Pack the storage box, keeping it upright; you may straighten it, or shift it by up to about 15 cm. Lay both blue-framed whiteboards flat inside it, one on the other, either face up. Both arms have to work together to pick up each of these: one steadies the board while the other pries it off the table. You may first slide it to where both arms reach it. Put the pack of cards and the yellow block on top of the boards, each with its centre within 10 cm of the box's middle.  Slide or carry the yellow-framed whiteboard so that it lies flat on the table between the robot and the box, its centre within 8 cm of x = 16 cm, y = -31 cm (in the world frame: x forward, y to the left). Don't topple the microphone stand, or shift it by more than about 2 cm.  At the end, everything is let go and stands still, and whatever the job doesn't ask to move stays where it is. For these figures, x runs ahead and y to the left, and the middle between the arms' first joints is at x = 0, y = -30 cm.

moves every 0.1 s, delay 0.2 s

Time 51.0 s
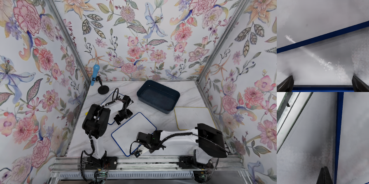C550 R513717310483596522439472575000 L470721356499600500575501566094

R497509500501497502500
R497509499
R497511499
R498512499
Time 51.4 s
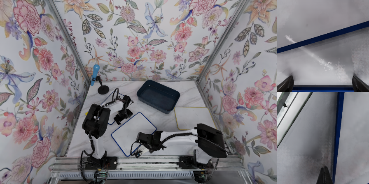C550 R512718311480595523439470573000 L470721356499600500575501566094

R499513499
R499511499
R499509499
R499508499
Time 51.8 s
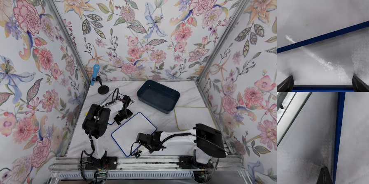C550 R512719311480595523439469573000 L470721356499600500575501566094

R500507498
R501506498
R500503499
R500503499
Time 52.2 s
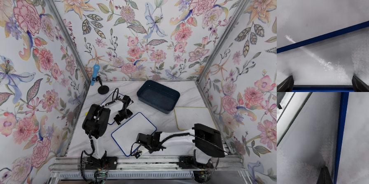C550 R512720311480595523438469572000 L470721356499600500575501566094

R501503499
R501503499
R502503499
R502503499
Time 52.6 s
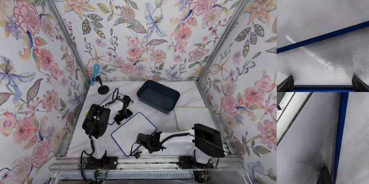C550 R511720311479595524438468572000 L470721357499600500575501566094

R502503499
R502502499
R502502499
R502503499
R501502500 L501499499
R499501500 L501497499
L505497494
L509497491
L513497486
L516497482
L518497479498499497500
L518497478497499497500
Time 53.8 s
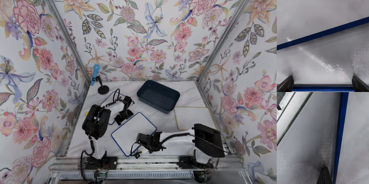C550 R511720311479595524438468572000 L472721355496600503575501566094

L514497480495499496500
L511498482493499495500
L508499485493499494500
L509500486493499494500
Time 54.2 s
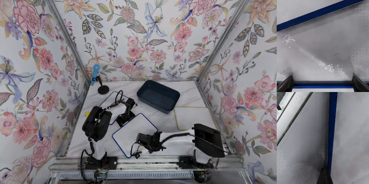C550 R511720311479595524438468572000 L475721353495600504576501565094

R493498505501500501500 L510503484492499493500
R487496510503501504500 L510506482491499493500
R478488517507502509500 L513507478489500492500
R468480524511503514500 L515509473488500491500
R463473524513504518500 L514508472487500491500
R459465526516505522500 L513507471487500491500
R461462525518505524500 L513507472486500492500
R462458524519505526500 L513507472486500492500
R463454524519506527500 L514507472486500492500
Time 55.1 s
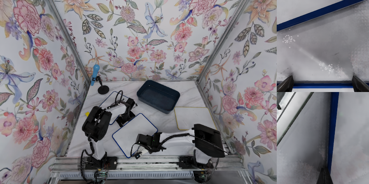C550 R511720311478594527437466570000 L475720353496600505576500565094

R465451523519506528500 L514507472486500492500
R467447522519506528500 L513507472486500492500
R468444521520506529500 L513507472486500492500
R470443520520506528500 L514507472486500492500
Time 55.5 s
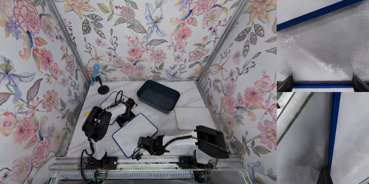C550 R511719311471589535439455565000 L475720353496600505576500565094

R471444520520505527500 L514507472486500492500
R473445519519505527514 L513507472486500492500
R475447518519505526506 L513507472486500492500
R477448517519505526505 L514507472486500492500
